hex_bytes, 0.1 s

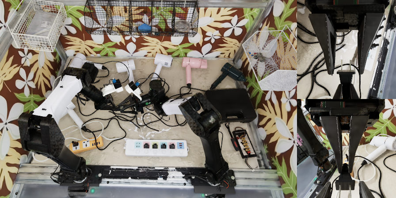R -127 734 391, -93 1 -36, -32 42 85, 41. L -164 719 386, 59 79 -14, 33 -40 -85, 13. Camera 898, 0 86 52, 100 1 0

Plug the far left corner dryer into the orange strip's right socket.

8087FC8018057FE7F5907800800800800800800FFF
